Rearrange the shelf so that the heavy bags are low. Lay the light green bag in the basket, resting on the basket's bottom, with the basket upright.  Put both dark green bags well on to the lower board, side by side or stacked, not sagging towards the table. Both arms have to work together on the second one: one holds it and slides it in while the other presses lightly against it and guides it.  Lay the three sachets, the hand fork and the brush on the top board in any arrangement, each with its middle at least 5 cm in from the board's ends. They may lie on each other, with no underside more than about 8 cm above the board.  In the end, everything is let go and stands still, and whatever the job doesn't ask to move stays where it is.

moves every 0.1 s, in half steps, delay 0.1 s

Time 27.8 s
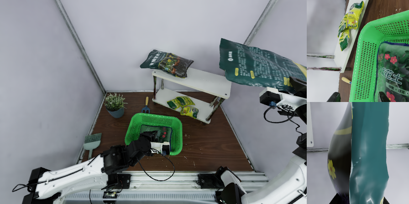C550 R609560319510499600506400498035 L502637309555544571517577439045

L402454505456438445500
R482510495500492500490 L410458519455442438500
R462522491499484499490 L417462534454444434500
R429542481499470499490 L435474553453450430500
R402558475497458500490 L457480563453462424500
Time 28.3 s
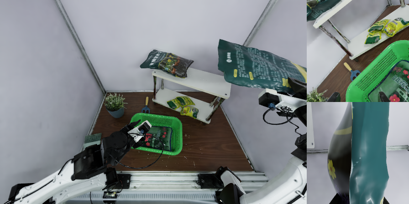C550 R606562318505498600506400498035 L483613316544528585574542448045

R385568471496448501490 L482490581452474417505
R380570471496444501490 L505494595452484411505
R382576477494442500490 L527500610451496407505
R385584483493442501490 L539502615453504403500
R403596493490450504490 L543502620454508398505
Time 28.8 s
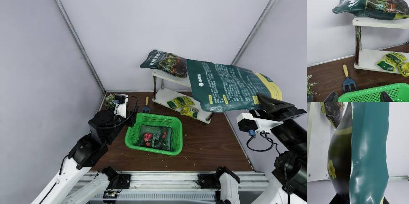C550 R579573309467498594503400498035 L475604338536520591593486466052

R422604503489462502490 L543498620456510397500
R447608518489478499490 L539494621456510397505
R460606533493488495490 L533486621457508396500
R463602539497490494490 L529488625455510396505
R456594537503486495490 L526496627452512395500
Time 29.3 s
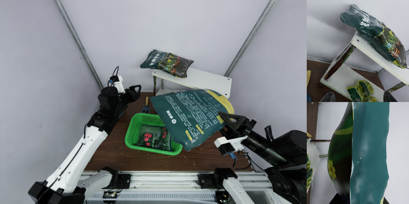C550 R560597308436507576502401511035 L478598365543510590566429475059

R445584528509478498490 L523504630449514395500
R434572519513470499490 L523508627447514397500
R426562513517464501490 L522516612448516409505
R422556511518460502490 L520522597450516421505
R414550515521458503490 L517534560460516447500
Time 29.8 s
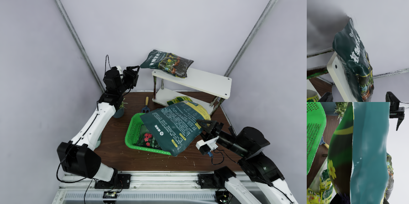C550 R548621314424515563496402518035 L478589390548497588514402489065

R410546519520456504490 L515548532466514468500
R406536528518458502490 L513558515471512486500
R405522532520460504490 L515560514475510493500
R404500540522464504490 L512562513476510497500
R406488545525466504490 L512564513477510499500
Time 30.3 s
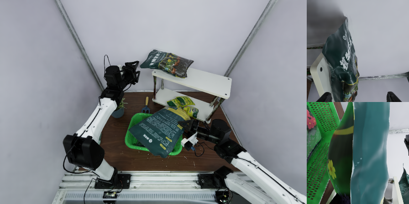C550 R530640323413521544487403522035 L479588392550494586500400493065

R407478552524470506490 L511562515479508500500
R408460559525470507490 L506556513480504502500
R418464549526474508490 L504542507484502503500
R430480536526476508490 L500524503490500501500
R453508510524480508490 L499510499
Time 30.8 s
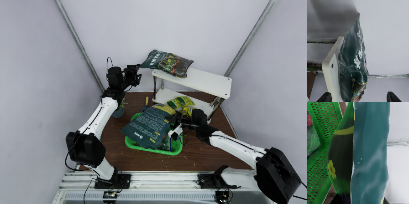C550 R515647337409523535482403518035 L480595394553502585500400502065

R468532494517482507490
R480538483514484506490
R487544477512486508490
R490540474510486508490
R491534475508488506490
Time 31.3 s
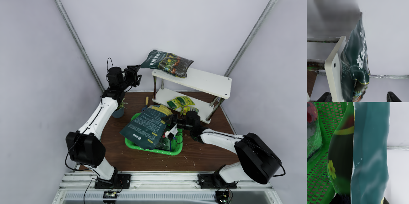C550 R513658339408522533482403514035 L480595394553502585500400503065

R490518477508488506490
R490514477507488505490
R491510475504488504490 L497496500
R493508474501490501490 L499494499
R494506473500490503490 L499494499
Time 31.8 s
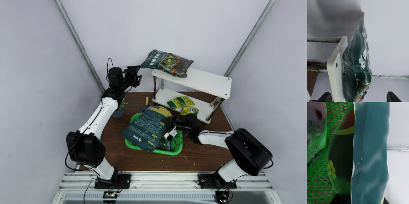C550 R512661340407519533484402510035 L480596394553503585500400504065

R494506473499490501490 L499494499
R493506474499490501490 L499494499
R493506474499490501490 L500494500
R493504477499490501490 L501494499
R494504478497490500490 L500494500
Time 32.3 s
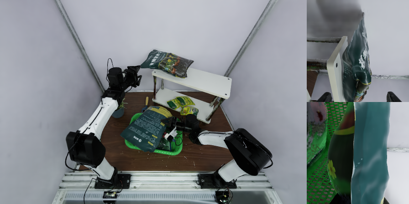C550 R512661338407517532485402509035 L480596394553503585500400504065

R495506483497492500490 L501494499
R498506489496494498490 L500494500
R498506491 L499494499
R499506493 L500494500
R499508496 L500494500
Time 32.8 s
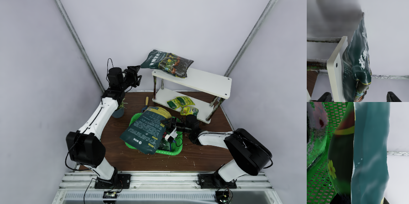C550 R512661337406517529485401507035 L480596394553503585500400504065

R499506496 L500494500
R499506496 L500494500
R500506497 L500496500
R500506497 L500496500
R500506497 L499496499
R500506497
R500506497
R500506497
R500506497
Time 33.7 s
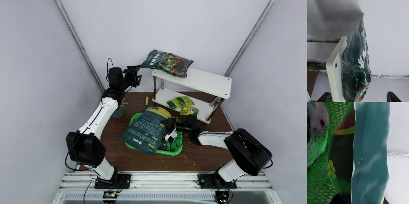C550 R512661337406517529484401507035 L480596394553503585500400503065

R500506497
R499506499
R499506499
R500506500496500498526
R501506499497500500526
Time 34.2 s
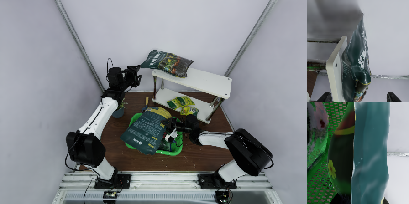C550 R512661337406517529484401507036 L480596394553503585500400503065

R501506499497500500523
R505514509496508498500
R507514510496508498500
R507514510497508497500
R519510510497508497500
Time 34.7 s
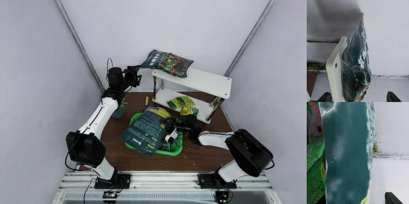C550 R511659335405516526485401507060 L480596394553503585500400503065

R531504507497508497500
R555496504497506497500
R576486501497506497500
R591478499489510499500
R594478494477516502500
